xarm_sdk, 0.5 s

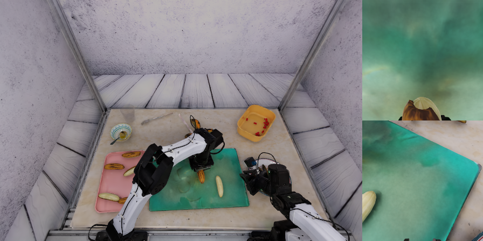R 246 -209 96, 68 44 -59, 57 -82 6, 15. L 289 -16 59, -2 2 -100, 23 -97 -2, 24. Camera -133 63 888, 66 1 -75, 0 -100 -1
right.set_servo_cartesian([246.0, -208.6, 96.0, 174.3, -53.8, 39.7])
right.set_gripper_position(146)
left.set_servo_cartesian([289.3, -16.5, 58.7, -178.6, 1.0, 13.2])
left.set_gripper_position(234)

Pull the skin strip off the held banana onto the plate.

right.set_servo_cartesian([238.6, -74.0, 109.6, 152.8, -60.6, 51.7])
right.set_gripper_position(515)
left.set_servo_cartesian([326.8, 30.3, 75.4, -179.5, 0.0, 25.0])
left.set_gripper_position(229)
